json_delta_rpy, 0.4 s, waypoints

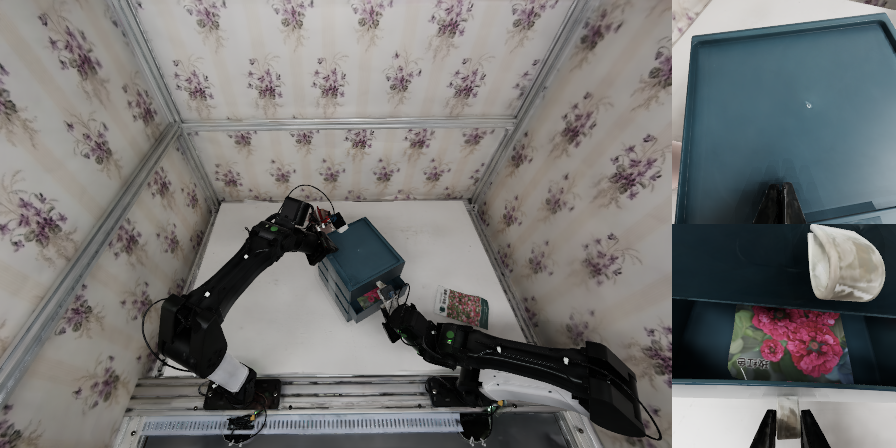R 194 -99 114, 71 33 -62, 51 -85 12, 14. L 329 53 233, 27 -68 -68, -93 -36 -1, 0. Camera -133 49 889, 65 0 -76, -1 -100 0

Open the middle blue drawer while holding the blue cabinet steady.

{"right": {"position": {"x": -30.3, "y": -24.6, "z": -5.0}, "rotation": {"roll": -8.6, "pitch": 8.8, "yaw": -3.3}, "grip": 0.00}, "left": {"position": {"x": -1.9, "y": 4.0, "z": -12.0}, "rotation": {"roll": 1.7, "pitch": 2.1, "yaw": 0.6}}}
